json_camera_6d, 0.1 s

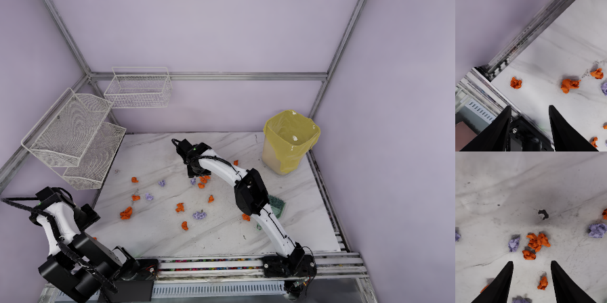R -133 102 950, -6 35 93, 98 -14 12, 54. L -537 284 760, -17 52 84, 65 -58 49, 52. Camera 897, 2 -63 -78
{"right": {"position": [-0.133, 0.102, 0.950], "rotation": [-0.169, -0.926, 0.338, 0.984, -0.136, 0.119], "gripper": 0.054}, "left": {"position": [-0.537, 0.284, 0.760], "rotation": [-0.742, -0.628, 0.236, 0.649, -0.582, 0.490], "gripper": 0.052}}

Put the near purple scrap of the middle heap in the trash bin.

{"right": {"position": [-0.154, 0.110, 0.958], "rotation": [-0.163, -0.936, 0.313, 0.984, -0.130, 0.124], "gripper": 0.054}, "left": {"position": [-0.537, 0.284, 0.760], "rotation": [-0.741, -0.628, 0.237, 0.650, -0.582, 0.489], "gripper": 0.052}}
